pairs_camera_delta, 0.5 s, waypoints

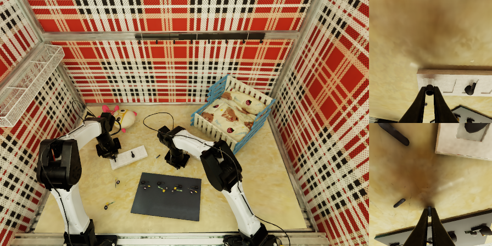R -31 211 953, 3 66 75, 90 31 -30, 5. L -346 162 958, 0 65 76, 90 -33 28, 14. Camera 885, 0 -64 -77

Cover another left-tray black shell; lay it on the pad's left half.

R: position x=+7 y=-31 z=-76 rotation rx=+21.1 ry=-15.7 rz=-24.0 grip=-5 | L: position x=+78 y=-10 z=-82 rotation rx=+22.8 ry=+16.8 rz=+25.0 grip=-5
